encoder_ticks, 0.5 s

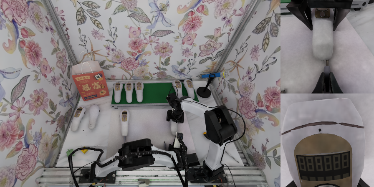R joints 24 109 73 -51 2 35, 326 -165 26, 6 -2 -100, -19 -98 0, 63. L joints -85 132 86 -17 -59 -61, 188 -158 24, 87 -14 -47, -15 -99 1, 9. Camera -136 62 875, 64 1 -76, 0 -100 -1
2321,3289,2884,1470,2073,2446,63,1082,3553,3022,1851,1380,1352,9

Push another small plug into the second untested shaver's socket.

2323,3290,2882,1468,2075,2445,34,1091,3555,3024,1830,1386,1342,0
